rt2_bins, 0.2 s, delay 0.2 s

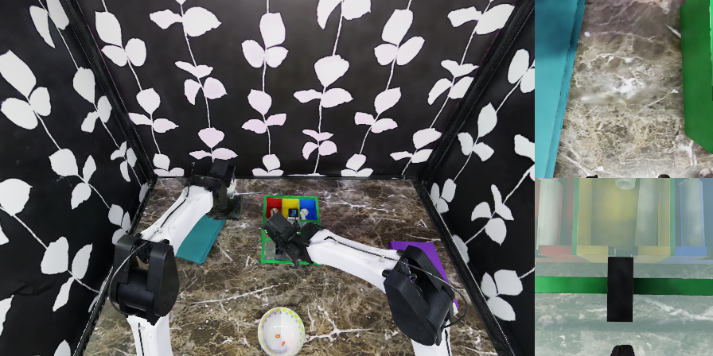R 366 -2 78, 50 -2 -87, -3 -100 0, 0. L 453 188 139, 36 -13 -92, -9 -99 10, 34. Camera -60 57 836, 70 2 -72, 2 -100 -1

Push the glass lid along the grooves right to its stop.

0 138 128 128 128 127 128 255 128 128 128 128 128 128 160
